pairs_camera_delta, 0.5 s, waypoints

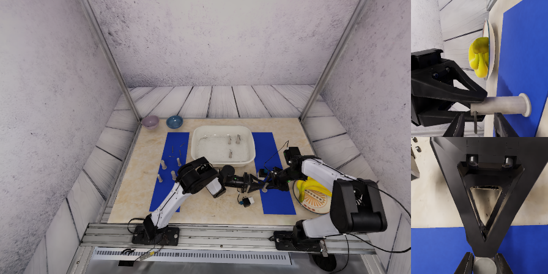R 304 233 841, -46 54 70, 8 -76 64, 19. L 271 235 847, 99 11 -8, -1 67 75, 28. Camera 862, -4 -65 -76

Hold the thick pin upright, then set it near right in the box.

R: position x=+1 y=-1 z=-4 rotation rx=-1.3 ry=+0.2 rz=-0.4 grip=-11 | L: position x=-48 y=-12 z=+4 rotation rx=-2.1 ry=-1.9 rz=-1.8
